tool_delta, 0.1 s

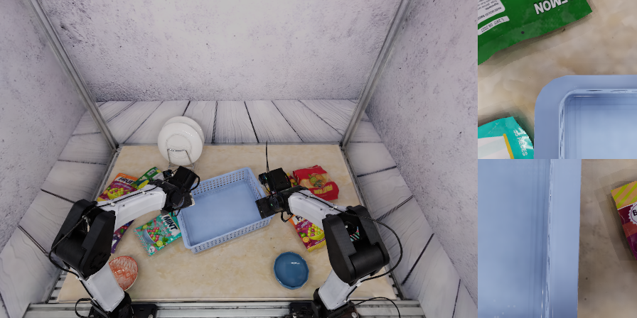R 108 823 490, -18 89 42, 92 -1 40, 66. L -244 814 500, -20 87 45, 92 1 38, 66. Camera 893, -1 75 66, 100 1 0

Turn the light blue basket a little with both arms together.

R505501506499503500499 L495495513500499501499
